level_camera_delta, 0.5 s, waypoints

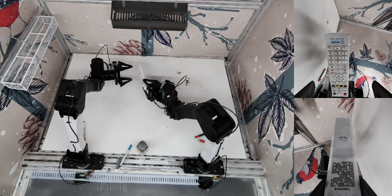R 1 782 525, -69 18 71, -3 96 -27, 49. L -86 786 604, 96 14 23, 7 -96 26, 89. Camera 945, 1 87 49, 100 -2 0

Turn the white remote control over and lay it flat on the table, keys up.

R502480500507500503477 L507489498506504498502
